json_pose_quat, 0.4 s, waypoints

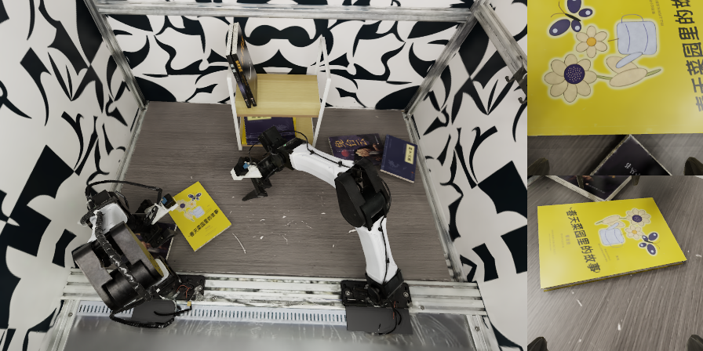R 306 114 95, -28 76 -58, 89 43 13, 90. L 189 349 41, 36 -41 -84, -78 -63 -2, 90. Camera -125 38 904, 50 0 -86, 3 -100 2
{"right": {"position": [0.306, 0.114, 0.095], "rotation": [0.354, -0.448, -0.768, -0.292], "gripper": 0.090}, "left": {"position": [0.189, 0.349, 0.041], "rotation": [0.112, 0.864, -0.417, 0.260], "gripper": 0.090}}

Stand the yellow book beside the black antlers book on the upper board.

{"right": {"position": [0.300, 0.115, 0.100], "rotation": [0.369, -0.441, -0.766, -0.289]}, "left": {"position": [0.190, 0.343, 0.038], "rotation": [0.133, 0.858, -0.414, 0.275]}}
